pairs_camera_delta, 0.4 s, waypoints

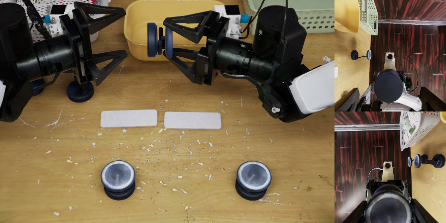R 7 -124 756, -91 -31 27, 1 65 76, 61. L -81 -128 755, 89 -33 31, 1 -66 -75, 86. Camera 726, 0 -63 -78

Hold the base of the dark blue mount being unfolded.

R: position x=+0 y=-1 z=-2 rotation rx=+0.3 ry=+0.0 rz=+0.1 grip=-41 | L: position x=+1 y=+2 z=-2 rotation rx=+1.0 ry=+0.5 rz=+0.2 grip=+3
